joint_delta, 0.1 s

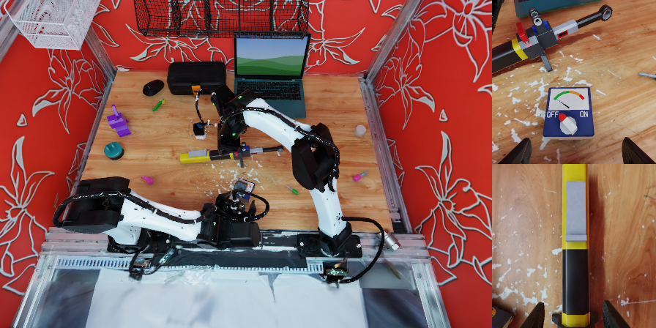R joints 44 123 108 -60 -16 -48, 308 54 99, -3 37 -93, 100 6 0, 48. L joints -91 92 47 -20 -53 -58, 123 -16 84, 79 -27 -55, -35 -94 -3, 78. Camera -154 -33 869, 46 0 -89, 2 -100 1

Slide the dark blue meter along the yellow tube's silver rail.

R500500500500500500501 L523508460606489543501
